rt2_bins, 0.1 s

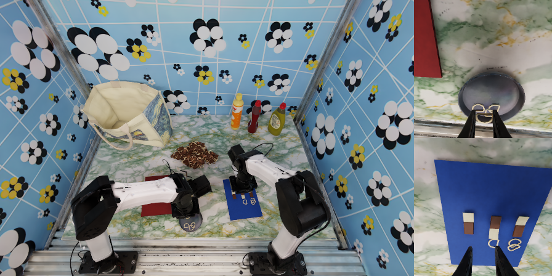R 263 -195 56, -1 0 -100, 17 -98 0, 25. L 166 29 50, 0 0 -100, 17 -99 0, 20. Camera -120 -60 886, 63 1 -77, 1 -100 -1

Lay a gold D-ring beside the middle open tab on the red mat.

0 120 144 128 128 128 155 189 141 147 128 128 128 126 231
